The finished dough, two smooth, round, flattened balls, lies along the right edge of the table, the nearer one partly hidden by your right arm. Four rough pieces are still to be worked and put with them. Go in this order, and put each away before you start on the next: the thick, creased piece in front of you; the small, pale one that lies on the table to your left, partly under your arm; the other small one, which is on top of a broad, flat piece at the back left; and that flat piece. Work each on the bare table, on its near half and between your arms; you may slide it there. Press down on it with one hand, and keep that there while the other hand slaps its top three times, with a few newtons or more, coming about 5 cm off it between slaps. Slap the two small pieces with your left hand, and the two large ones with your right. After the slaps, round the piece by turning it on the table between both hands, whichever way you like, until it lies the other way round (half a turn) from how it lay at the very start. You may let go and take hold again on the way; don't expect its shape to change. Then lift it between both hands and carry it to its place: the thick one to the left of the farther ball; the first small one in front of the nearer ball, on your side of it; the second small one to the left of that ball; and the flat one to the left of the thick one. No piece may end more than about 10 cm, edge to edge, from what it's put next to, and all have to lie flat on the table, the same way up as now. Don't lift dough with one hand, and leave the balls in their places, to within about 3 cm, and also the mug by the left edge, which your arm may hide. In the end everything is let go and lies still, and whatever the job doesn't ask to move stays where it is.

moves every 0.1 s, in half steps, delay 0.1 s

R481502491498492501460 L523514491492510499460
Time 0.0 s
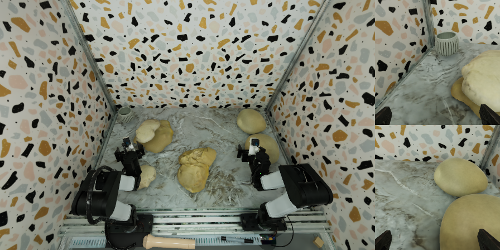C550 R590693373508525596599491494095 L419687372456520588590510543095

R462506485494486502460 L544528483482520498460
R435502478495476504460 L576534472476536498460
R418496475496470505460 L597538464470544497460
R393478478500462507460 L626532459469556498460
R376464481501456509474 L646526456468566496474
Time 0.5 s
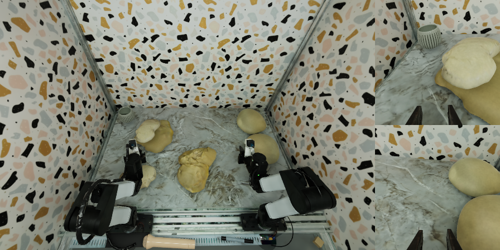C550 R580693371496527596599492507018 L432689368472528592596512526019

R364460479503452510491 L656516454469572498491
R362456479503452510500 L659510454472572498500
R362472476499452508500 L663514456468572501500
R361486475495454506500 L664516458467572502500
R361482475495456506500 L662512457470570502500
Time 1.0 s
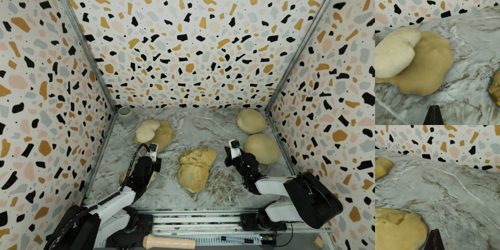C550 R553688366464526590592495538000 L464691360516542589597510478000

R361480475495456506500 L660508456471568501500
R370474478497460507500 L653500459476562500500
R377472480497464507500 L644490463478556501500
R397474483499470506500 L622486471484544499500
R411474486500476507500 L605486478489536498500
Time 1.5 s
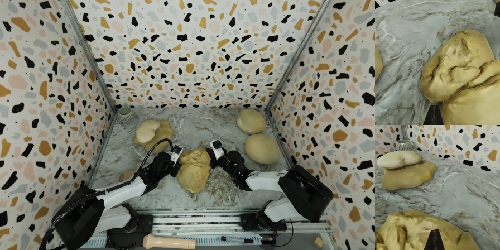C550 R527685361440526576578498563000 L495693352548557567580504440000

R437482491503484508500 L577492487495526496500
R452492495503488508500 L558496495498518497500
R476494500504494505500 L530494501500510497500
R489484505505498506500 L516486506504504495500
R492474506506500508500 L513476508506502495500
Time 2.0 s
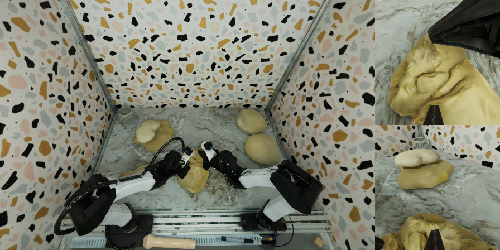C550 R518686359434528569572499569000 L506696348555562556571500430000

R492472506506500508500 L511476509506502495500
R492472506506500508500 L511476509506502495500
R492474506506500508500 L511476509506502495500
R492472506506500508500 L511476509506502495500
R492472506506500508500 L511476509506502495500
R492474506506498508500 L511476509506502495500
R494478505505498506500 L509482506506502495500
R494486502 L507488503
R498494501 L503492500
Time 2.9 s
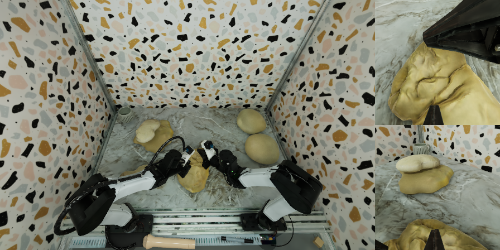C550 R517684360433524570572499570000 L507694349556560557571500429000

L502496499
L502496499
hold
hold
hold
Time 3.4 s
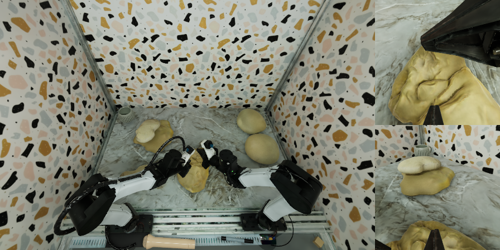C550 R516683360432523569571500570000 L508693350557559557571501429000

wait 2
L499504498
L499504498
R501502502 L500520500
R501504502500502497500 L500538500499498498500
R502504503 L497552500
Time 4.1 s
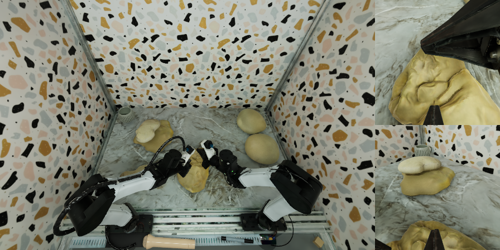C550 R516683360432523569571500570000 L508692350558557558570501429000

R502504503 L494566495494498505500
R502504503 L486572488488498511500
R501502502 L479574481483498514500
L458598462473498524500
L437626440461498538500
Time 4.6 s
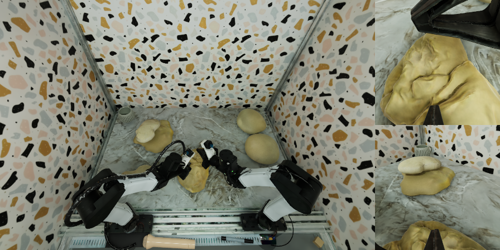C550 R516683360432523569571500570000 L508700349557559557570501429000

L415652420449496549500
R503504500 L396680400438496562500
R503504500 L397674402439496559500
L397670402441498558500
L399670401441498558500
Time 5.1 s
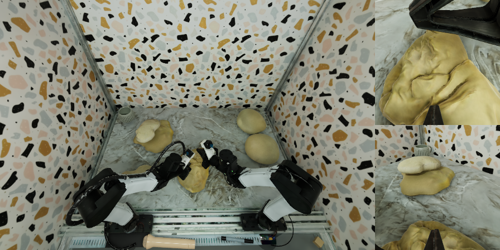C550 R516683360432524569571499570000 L508700349557559557570501429000

L399670401441496558500
L398670403441496558500
L398668403441496558500
L400668402441498558500
L400668402441498558500
R516568481476500480500 L397668402441496558500
R535638463451500456500 L398668403441496558500
R556674440436500442500 L398668403441496558500
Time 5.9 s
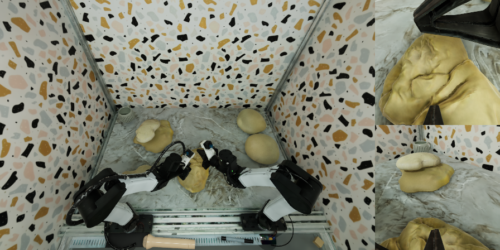C550 R517687359433530568572499570000 L508701349557559557570501429000

R571684424429500435500 L398668403441498558500
R562642433444500449500 L398668403441498558500
R557614439455500458500 L398668403441496558500
R531566465479500481500 L400668402441496558500
R504518492498500501500 L398668403441496558500
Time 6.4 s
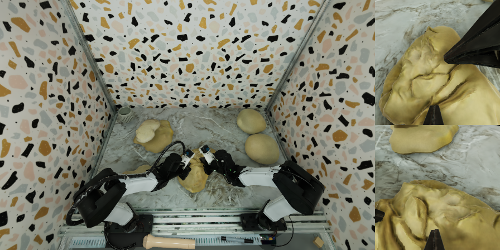C550 R521700355441554561572499570000 L508701349557559557570501429000

R487470509518500519500 L398668403441496558500
R473420527536500536500 L400668402441498558500
R467376533550500548500 L400668402441498558500
R469352532556498553500 L398668403441496558500
R483420514531498532500 L398668403441496558500
